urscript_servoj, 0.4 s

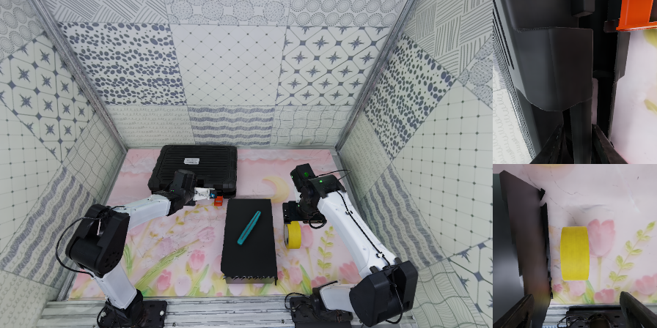R joints 14 78 73 -78 2 15, 242 -243 181, 12 0 -99, -1 -100 0, 79. L joints -23 103 58 -2 -12 77, 439 157 77, 69 -8 -72, -72 5 -70, 25. Camera -89 -39 894, 63 -3 -78, -3 -100 2
servoj([0.2495, 1.3600, 1.2809, -1.3598, 0.0352, 0.2697]) # right
rq_move(23) # right
servoj([-0.4037, 1.7921, 1.0178, -0.0290, -0.2137, 1.3510]) # left
rq_move(182) # left

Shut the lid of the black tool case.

rq_move(21) # right
servoj([-0.3942, 1.7908, 1.0337, -0.0142, -0.2787, 1.3396]) # left
rq_move(183) # left
